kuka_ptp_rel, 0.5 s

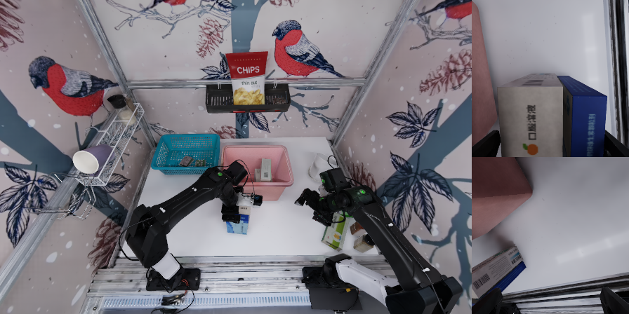R joints 14 61 60 -69 -13 50, 202 -214 185, 26 32 -91, -51 -76 -41, 86. L joints -41 92 79 -65 15 53, 215 51 158, -3 -31 -95, -99 12 -1, 86. Camera -122 61 886, 65 0 -76, -1 -100 0

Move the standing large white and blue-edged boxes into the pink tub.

R: PTP_REL {A1 0.00, A2 0.00, A3 -0.09, A4 0.05, A5 -0.02, A6 0.00}
R: GRIP(86.6)
L: PTP_REL {A1 -0.26, A2 -0.04, A3 -2.90, A4 2.38, A5 -0.07, A6 -0.36}
L: GRIP(86.7)
